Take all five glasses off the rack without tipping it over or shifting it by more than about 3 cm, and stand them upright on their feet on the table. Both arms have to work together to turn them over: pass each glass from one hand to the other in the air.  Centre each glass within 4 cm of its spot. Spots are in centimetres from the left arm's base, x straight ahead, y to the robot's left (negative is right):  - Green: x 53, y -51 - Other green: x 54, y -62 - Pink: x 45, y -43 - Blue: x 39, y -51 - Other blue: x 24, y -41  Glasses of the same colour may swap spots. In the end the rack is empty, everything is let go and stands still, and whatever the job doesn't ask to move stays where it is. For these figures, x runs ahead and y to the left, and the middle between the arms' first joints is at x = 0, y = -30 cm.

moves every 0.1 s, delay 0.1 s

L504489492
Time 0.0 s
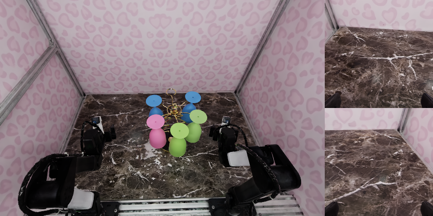C551 R587693375527535590596489475094 L420687372489533594599499512094

L508479483499501500500
L515463472499502500500
L520457465498503500500
L524462460494502499500
L524467460491501499500
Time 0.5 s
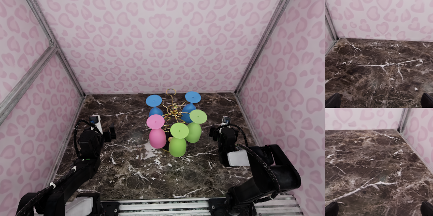C551 R587693375527535590596489475094 L426672364493527596600499507094

L525467462489500499500
L524466462489499500500
L524466461490499500500
L523467461490498501500
L523466463491496501500
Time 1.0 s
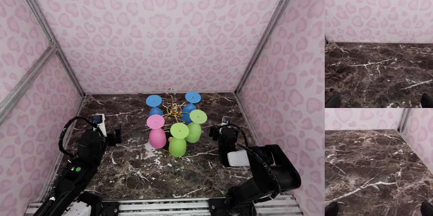C551 R587693375527535590596489475094 L441652350503530595600496498094

L523462465493495501500
L523463467494494501500
L521464470495493501500
L523465472496492502500
L525466474497491502500
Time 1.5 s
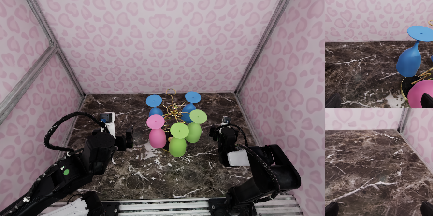C551 R587693375527535590596489475094 L460634336513535593599492489094

L523473479498491503500
L519480483499491504500
L515484486500491504500
L505490491501492504500
L508489493502493503500
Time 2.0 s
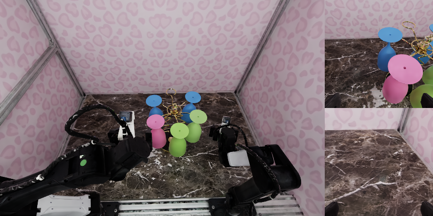C551 R587693375527535590596489475094 L476625329512540591599493490094

L513490493502494503500
L527488491502496504500
L518493494502497504500
L516496496502497505500
L518497497503497505500
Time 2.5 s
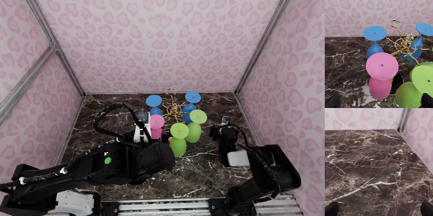C551 R587693375527535590596489475094 L489622325511542590599493491094

L530495496503497505500
L522498497503497505500
L520502499503497506500
L517502500503497506500
L521501500503498506500
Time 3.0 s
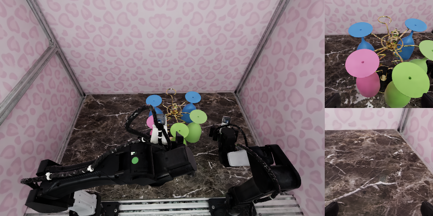C551 R587693375527535590596489475094 L501624324509544589600496492094

L520503500503498506500
L510502500503499506500
L506500500504498505500
L504499500504499505500
L506499500504499505500
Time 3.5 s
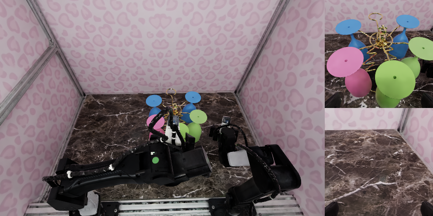C551 R587693375527535590596489475094 L510627325508545589600497493094

L506500500503499506500
L505499501503499505500
L504499500503499505500
L503500500503499505500
L503500500503499505500
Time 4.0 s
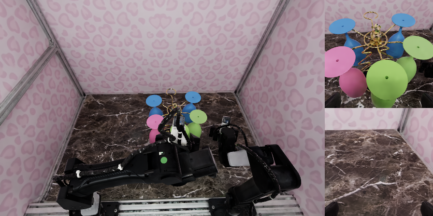C551 R587693375527535590596489475094 L513628325507545589600498492094

L501500500503499505500
L498499499503499505500
L496497499503499505500
L496497499503499504500
L496497499503499505500
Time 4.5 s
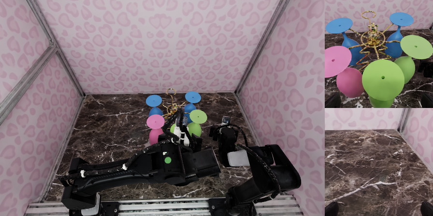C551 R587693375527535590596489475094 L515628325507545589600499493094

L496498499503499505500
L496498500503499504500
L496498501503499503500
L497497501503499502500
L498498501
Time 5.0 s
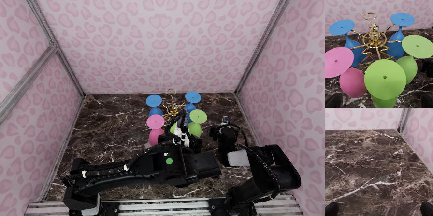C551 R587693375527535590596489475094 L515628325505544590600503493094

hold
hold
hold
hold
R499498499500500502500 L504508506500500499500
R497496499500499503500 L507514513501500498500
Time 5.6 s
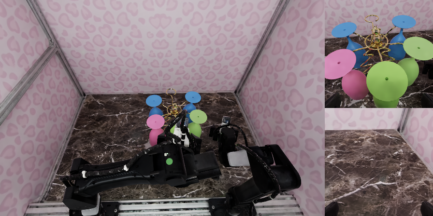C551 R587693375527535590596489475094 L514628325504542591600503494094

R495492498500498506500 L510521521501500497500
R494487498501498508500 L510519526502500495500
R492482498502498510500 L507511527502500493500
R491482498502497511500 L506505524501501492500
R490482498501497512500 L505500518500502492500
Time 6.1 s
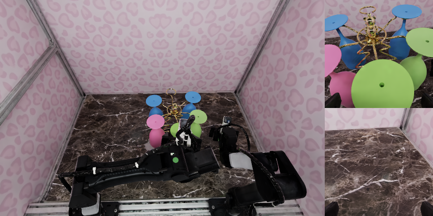C551 R586691373524538590597494477094 L517639332502541591600507495094

R489481498501497513500 L505499514500502493500
R490479498501497513500 L503496508499503494500
R490479497500497514500 L502495504498503494500
R491480496500497514500 L501494502498503495500
R491479495500497514500 L500494501498502495500
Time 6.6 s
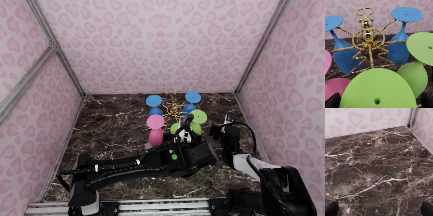C551 R582685371515540590598507480094 L518641336503539592600504495094

R491479494499497514500 L499495501497502496500
R490478494499496514500 L498496501497502496500
R490477494500496513500 L498496501498502497500
R490478494500496513500 L499497501499501498500
R490478493500496514500 L501500500499501499468
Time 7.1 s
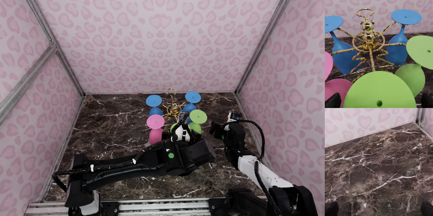C551 R580679369506543590596521484094 L518639337505540592600501494094

R491476493500497514500 L502502500499501500468
R491473492500497514500 L501502500500500500482
R490472492500496514500 L501502500500500500489
R490473492500496514500 L500493501500500500489
R490474491500496514500 L500483501499500500489
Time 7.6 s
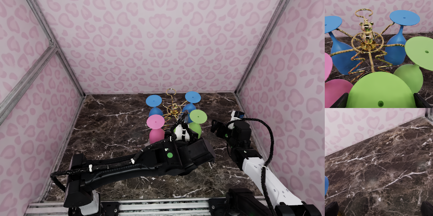C551 R577673366497544590593534486094 L518639337506540591600499493073

R490474490500496513500 L498479507497500498490
R490472489501496513500 L496477512495500495490
R490470489501496513500 L494486517492500495490
R490470489501496514500 L493491517490500496490
R490470489501495514500 L495493514491501494490
